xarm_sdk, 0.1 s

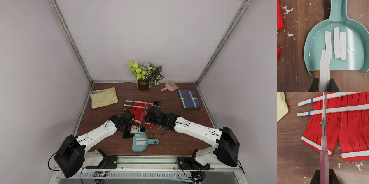R 267 -4 158, 54 35 -76, -5 -89 -45, 9. L 165 99 88, 0 -41 -91, -100 4 -1, 12. Camera -98 64 895, 63 0 -78, 0 -100 0
right.set_servo_cartesian([266.9, -3.9, 157.8, -149.7, -27.7, -18.1])
right.set_gripper_position(81)
left.set_servo_cartesian([165.3, 99.1, 87.6, -179.1, -23.9, -92.6])
left.set_gripper_position(109)

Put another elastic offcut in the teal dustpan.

right.set_servo_cartesian([259.2, -0.2, 162.2, -147.8, -26.6, -15.9])
right.set_gripper_position(0)
left.set_servo_cartesian([144.2, 75.1, 78.3, -179.7, -26.9, -89.5])
left.set_gripper_position(75)
